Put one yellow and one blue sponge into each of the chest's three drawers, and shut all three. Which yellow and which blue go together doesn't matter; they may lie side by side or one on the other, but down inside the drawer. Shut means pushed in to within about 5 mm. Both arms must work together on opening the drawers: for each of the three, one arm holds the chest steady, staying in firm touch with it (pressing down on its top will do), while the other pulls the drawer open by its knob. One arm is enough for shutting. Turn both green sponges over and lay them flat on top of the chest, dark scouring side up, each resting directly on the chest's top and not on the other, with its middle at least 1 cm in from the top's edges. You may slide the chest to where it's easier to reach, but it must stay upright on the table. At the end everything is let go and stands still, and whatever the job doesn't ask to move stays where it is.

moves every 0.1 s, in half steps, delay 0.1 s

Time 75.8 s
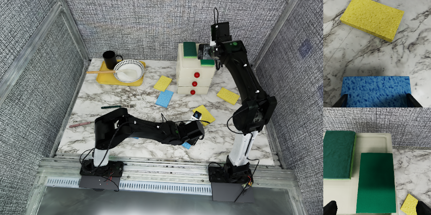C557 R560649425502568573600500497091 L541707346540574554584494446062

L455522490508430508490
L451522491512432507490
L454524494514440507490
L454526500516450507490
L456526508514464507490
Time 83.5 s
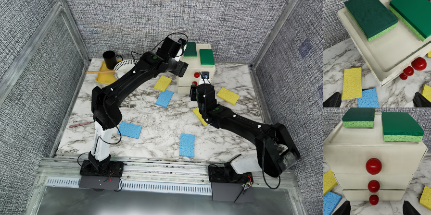C557 R548673396503532595600500497061 L523658414543565563580504441084

L560464539515542473500
L554464531515538475500
L550460527515536475500
L548458528517534477500
L539460522515526479500
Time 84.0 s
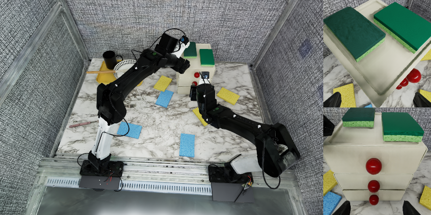C557 R548673396503532595600500497061 L528658421558560556570500428084

L537462518515524479500
L535462518515524481500
L533460520515524479500
L531462522517524479500
L529466522517524481500
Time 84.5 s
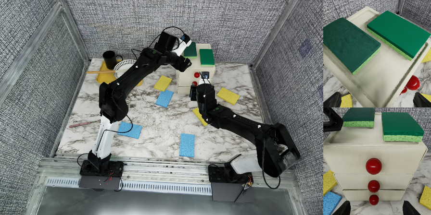C557 R548673396503532595600500497061 L530658423564556552564499423084

L529466520517524481500
L529466515515520483500
L524464509513516483500
L522460507513514483500
L522458507511512483500
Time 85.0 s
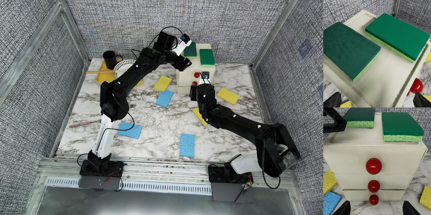C557 R548673396503532595600500497061 L531659425568554550559499420084

L520460507511512485500
L516466507509508487500
L510480505508506492500
L506492502504504496500
hold
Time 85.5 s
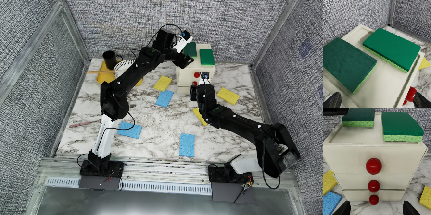C557 R548673396503532595600500497061 L534653426574547549555500417084

L500504500
L498508500
L498508502
L498508502
L498506500
L498504500
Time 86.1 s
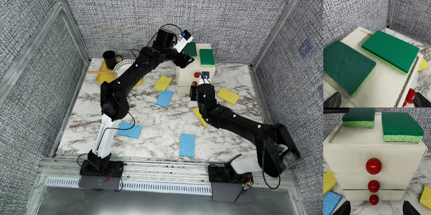C557 R548673396503532595600500497061 L534654426574546549555500416084

hold
hold
R497506516 L498502500498498500460
R494512532 L498502500498498500460
R493516558 L498502500498498500460
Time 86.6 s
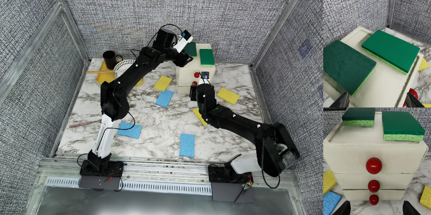C557 R547676397503534594600499498061 L534654426574546549555500416045

R492506579 L498502500498498500460
R497482586510502503500 L496516500498500500465
R498470582512500505500 L494530498500500500487
R499464554512500505500 L494526498
R500466546510500505500 L492510496
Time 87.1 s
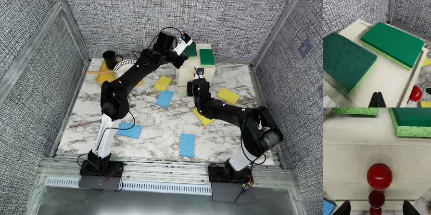C557 R546681410504535594600498497061 L533664426572552546555497417000

R502470542508500504500 L494476496512502491500
R504474536506500502500 L494466496512502491500
R505478524 L494474494510502493500
R505480514 L494484494506502496500
R505480512 L495490490506502496500
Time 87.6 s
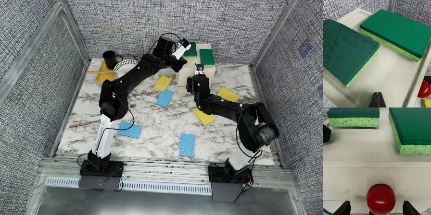C557 R546680413503534594600499497061 L533665427573548548555499417000

R505480512 L495496490
R505480512 L493496490
R505482512 L493502490
R502488508 L493508490
R500496504 L493514488
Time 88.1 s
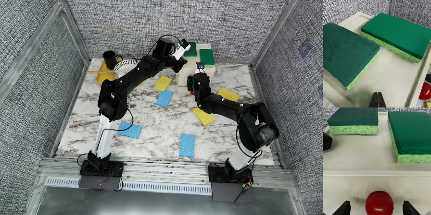C557 R547677415503532595600500497061 L533665427575545549555500416000

L493518488
L491520486494500504500
L491518486494500506500
L491518486492500506500
L491518486492500506500
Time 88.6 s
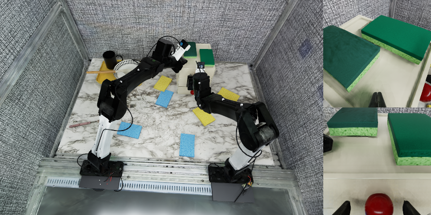C557 R547677415503532595600500497061 L533665427575543550555501416000

L491518486492500506500
L491518486492500506500
L491518486492500506500
L491518488492500506500
L493518490492500506500
L496518492494500504500
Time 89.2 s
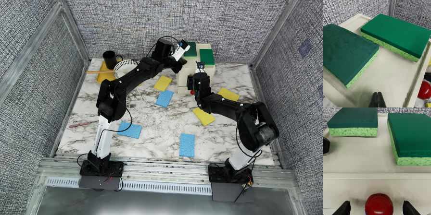C557 R547677415503532595600500497061 L533665426575544549555501416000

L498518494494500504500
L498516496
L500516498
L500514500
L500512500
L500512500
L500512500
L500512500
L500512500
L500512500
L500510500
L500510500
L500510500
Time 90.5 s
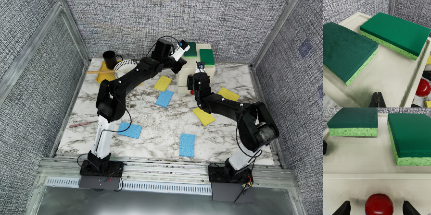C557 R547677415503532595600500497061 L532665426575545549555500416000

L500510500
L500510500
L500510500
L500510500
L500510500
L500508500
L500508500
L500514500
L502520500
L500524500
L500524500
L500524500
L500524498
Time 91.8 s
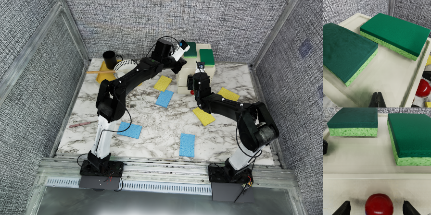C557 R547677415503532595600500497061 L533665426575544549554501416000

L500524498
L500524498
L500524498
L500524498
L500524498
L500524498
L500524498
L500524498
L500524498
L500524498
R502496500500500500460 L500526498
R504494500500500500460 L500528498
R504494500500500500460 L500528498
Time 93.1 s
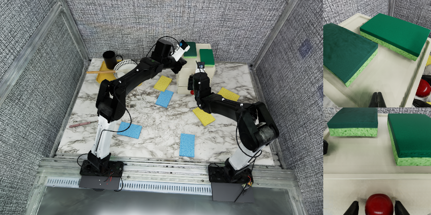C557 R547677415504532595600499496031 L533665426575544549554501416000

R500494500500496502470 L500528498
R500494500500496502470 L500528498
R500494500500498502470 L500528496
R499494480 L500528496
R498494460 L500528498
R496494432 L500528498
R499496410 L500528496496500504500
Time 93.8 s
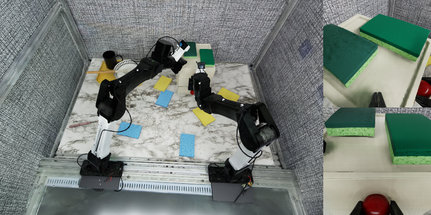C557 R547677412504532595600499496031 L533665426576543549554501416000

R499496400 L498528498
R497494398 L498528496494500504500
R496494422 L498528496494500504500
R496494422 L498528496494500504500
R496494424 L498528496494500504500
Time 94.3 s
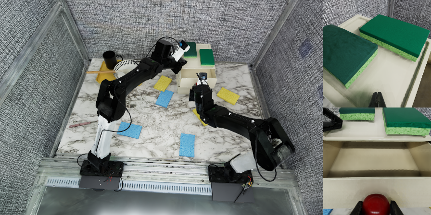C557 R547677396504532595600499496031 L533665426576543549554501416000

R496494428 L498528496494500504500
R495494434 L498528496494500504500
R495494444 L498528496494500504500
R495494446 L498528496494500504500
R497494452 L498528496494500504500
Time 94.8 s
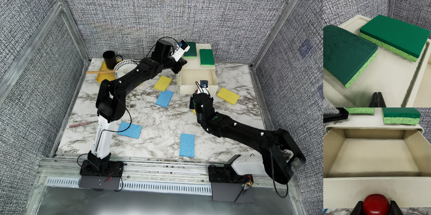C557 R547677385505533594600499495031 L533665426576542549554501416000

R496494466 L498528496494500504500
R497494472 L498528496494500504500
R497494472 L498528496494500504500
R498494470 L498528496494500504500
R498494468 L498528496494500504500
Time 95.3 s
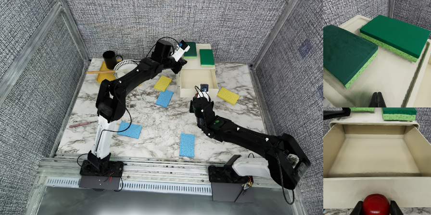C557 R547677380505533594600499495031 L533665426576542549554501416000

R498494470 L498528496494500504500
R499494472 L498528496494500504500
R499494478 L498528496494500504500
R499494484 L498528496494500504500
R499494488 L498528496494500504500
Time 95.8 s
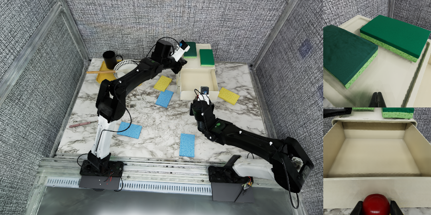C557 R546677377505533594600499495031 L533665426576542549554501416000

R499494488 L498528496494500504500
R499494488 L498528496494500504500
R499494488 L498528496494500504500
R500494492 L498528496492500504500
R498494496 L498528496492498506500
R496494498 L498528496492498506500
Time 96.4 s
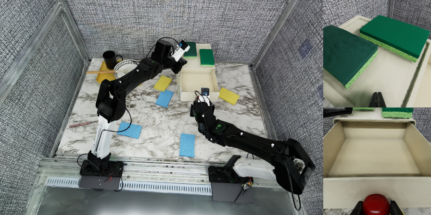C557 R547677376504532595600499496031 L533665426576542549554501416000

R496494500 L496528496492498506500
R498494500 L496528496492498506500
R496494500 L496528496492498506500
R496494500 L496528496492498506500
R498494502 L496528498492498506500
R498494502 L496528496492498506500
R498494502 L496528496492498506500
R498494502 L496528496492498506500
R498494502500498502540 L496528496492498506500
R498494502500498502540 L496528496492498506500
R498496500500498502540 L496528498492498506500
R502512502496502498525 L494528498492498506500
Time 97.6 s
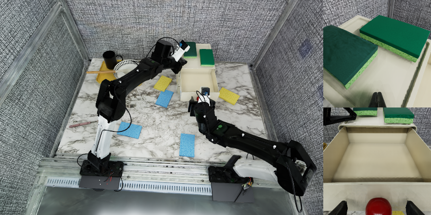C557 R546674376501528596600502498072 L533665426576542549554501416000

R504522500492504496520 L496528496492498506500
R506522500492504496509 L496528496492498506500
R506520500494504496500 L496528496492498506500
R506516500494502496500 L496528496492498506500
R506512500 L496528496492498506500
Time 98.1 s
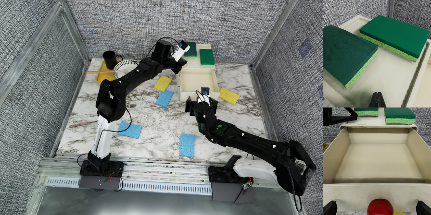C557 R546675376502531595600500498092 L533665426576542549554501416000

R503504478 L496528496492498506500
R498496460496502500500 L496528496492498506500
R491498440486502505500 L496528496492498506500
R488500433478504507500 L496528496492498506500
R490518428466506506500 L496528496492498506500
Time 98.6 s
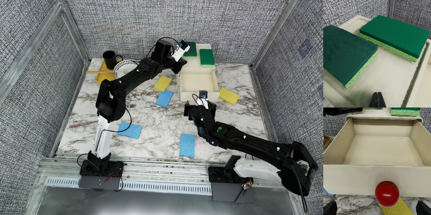C557 R541675369499536593600502501092 L533665426576542549554501416000

R494540422458508502500 L496528498492498506500
R502562418452510499500 L496528498492498506500
R506574416448512495500 L496528496492498506500
R514566429456512494500 L496528496492498506500
R512566429458510496500 L496528496492498506500
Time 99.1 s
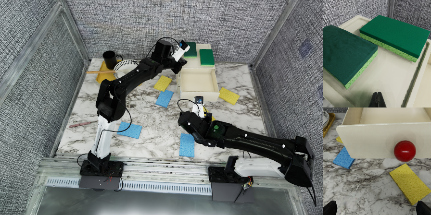C557 R536681355498559581600505498092 L533665426576542549554501416000

R508568427456510496500 L496528498492498506500
R503562434460508496500 L496528496492498506500
R500564432460508498500 L496528496492498506500
R500564430458508498500 L496528496492498506500
R499560434462508498500 L496528496492498506500
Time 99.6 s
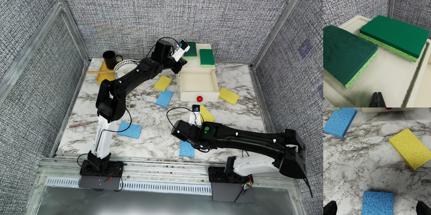C557 R534692343501576565600504493092 L533665426576542549554501416000

R499554442464508498500 L496528498492498506500
R501548448468508498500 L494528498492498506500
R504540454472506497500 L496528498492498506500
R504534460478504495500 L496528496492498506500
R506528466482504495500 L496528496492498506500
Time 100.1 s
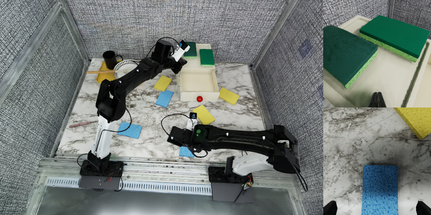C557 R532700335502587550599504489092 L533665426576542549554501416000

R509520474486502495500 L496528496492498506500
R509518478488502495500 L496528496492498506500
R511516479488502495500 L496528496492498506500
R509518480488500493500 L496528496492498504500
R509518478488500493500 L496528496492498506500
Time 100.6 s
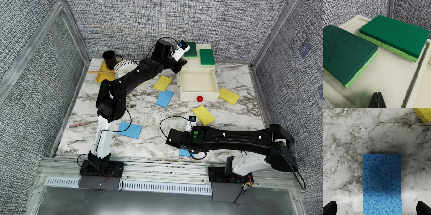C557 R531703332502590544599504486092 L533665426576542549554501416000

R509518480490500493500 L496528496492498506500
R511514483492500494500 L496528496492498506500
R513510487494500494500 L496528496492498506500
R514508491496500492500 L496528496492498506500
R516506491498498492500 L496528496492498506500
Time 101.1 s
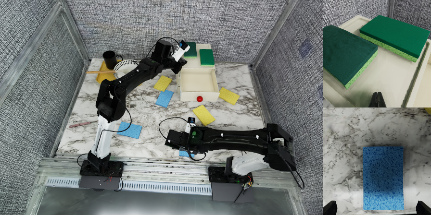C557 R530704330502591541599504485092 L533665426576542549554501416000

R516506493498498492500 L496528496492498506500
R516506493498498492500 L496528496492498506500
R516506495498498492500 L496528496492498506500
R514506495498498494500 L496528496492498506500
R510506495 L496528498492498506500
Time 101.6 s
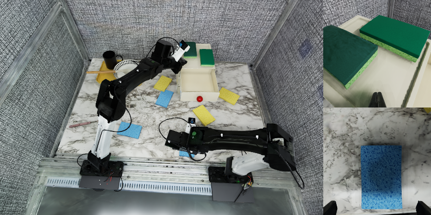C557 R531704329504591540599502486092 L533665426576542549554501416000

R508504498 L496528496492498506500
R506504498 L496528496492498506500
R504504498 L496528496492498506500
L494528498492498506500
L494528498492498506500
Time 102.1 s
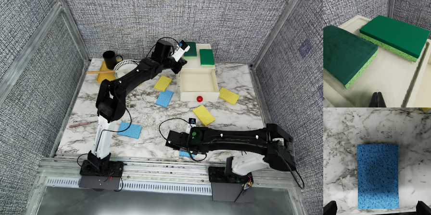C557 R532705329505592540599501486092 L533665426576542549554501416000

L496528496492498504500
L496528496492498506500
R498516506 L496528496492498506500
R501532510 L496528496492498506500
R501550514 L496528496492498506500
R495554516 L496528496492498506500
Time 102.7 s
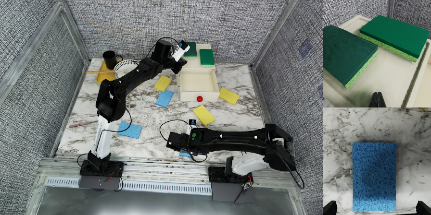C557 R534709328506592539599498488092 L533665426576542549554501416000

R489546519502500504500 L496528496492498506500
R485536519502500506500 L496528496492498506500
R483528519502500508500 L496528496492498506500
R487526517502502506500 L496528496492498506500
R489524515502502506500 L496528496492498506500
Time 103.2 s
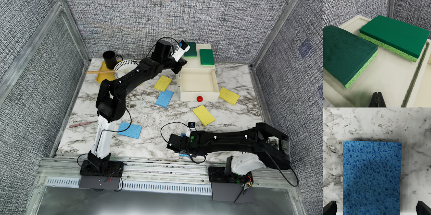C557 R534717330506592539599498489092 L533665426576542549554501416000

R491516513 L496528496492498506500
R493514512 L496528496492498506500
R493516512 L496528498492498506500
R495520512 L496528496492498506500
R497520512 L496528496492498506500
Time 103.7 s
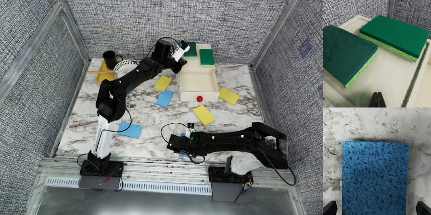C557 R534720331505592540599499489092 L533665426576542549554501416000

R495514510 L496528496492498506500
R495508510 L494528498492498506500
R494504508 L496528496492498506500
R496504508 L496528496492498506500
R498504508 L496528496492498506500
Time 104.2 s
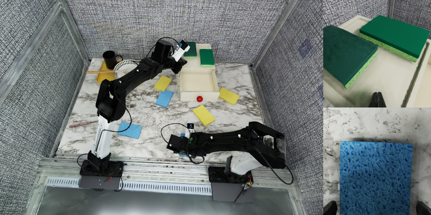C557 R533721331504592540599500489092 L533665426576542549554501416000

R498504508 L496528496492498506500
R498504506 L496528496492498506500
R498502504 L496528496492498506500
L494528498492498506500
L496528496492498504500
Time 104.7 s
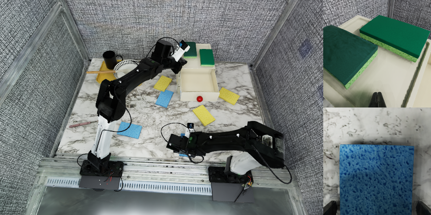C557 R533722332504592540599501488092 L533665426576542549554501416000

L496528496492498506500
L496528496492498506500
L496528496492498506500
R500500500500500500460 L496528496492498506500
R500500500500500500460 L496528496492498506500
R500500500500500500460 L496528496492498504500
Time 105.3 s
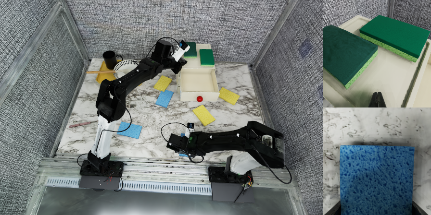C557 R533722332504592540599501488062 L533665426576542549554501416000

R500500500500500500460 L496528496492498506500
R500500500500500500460 L496528496492498506500
R500500500500500500460 L496528496492498506500
R500478496 L496528496492498506500
R498456494 L496528496492498506500
R490414503504504500490 L496528496492498506500
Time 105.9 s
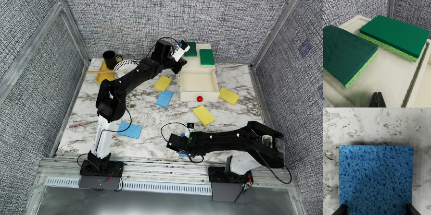C557 R534721332505592539599499488062 L533665426576542549554501416000

R481376513510506499490 L496528496492498506500
R481354527516510499490 L496528496492498506500
R494352534522512493490 L496528496492498506500
R510356542521514487490 L494528498492498506500
R517356547523514485490 L496528496492498506500
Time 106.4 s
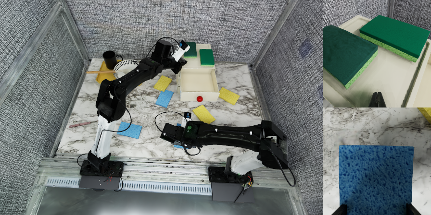C557 R525696337503589546599504484062 L533665426576542549554501416000

R519362557521514483490 L496528496492498506500
R521368563519512481490 L496528496492498506500
R522374573515510481490 L496528496492498506500
R520378577513506481490 L496528496492498506500
R523386587509502481490 L496528496492498506500
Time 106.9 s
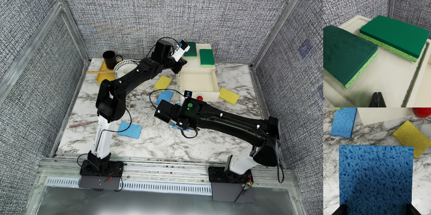C557 R523670351510584554597504476062 L533665426576542549554501416000

R525396593505500482490 L496528496492498506500
R531418589501496482490 L496528496492498506500
R532436578499494482490 L496528496492498506500
R530452567497490482490 L496528496492498506500
R520468541495490486490 L496528496492498506500
